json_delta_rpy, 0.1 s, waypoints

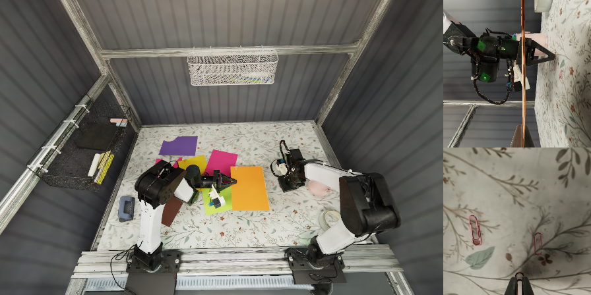R 293 -261 22, 16 6 -99, 26 -96 -2, 6. L 287 -13 105, -1 -100 -1, -2 1 -100, 0. Camera -79 23 821, 62 2 -79, -1 -100 -3

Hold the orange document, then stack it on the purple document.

{"right": {"position": {"x": -6.3, "y": -4.8, "z": -7.2}, "rotation": {"roll": -0.8, "pitch": 1.3, "yaw": -0.1}, "grip": 0.03}, "left": {"position": {"x": 0.0, "y": -0.5, "z": 0.1}, "rotation": {"roll": 0.1, "pitch": 0.0, "yaw": 0.2}}}
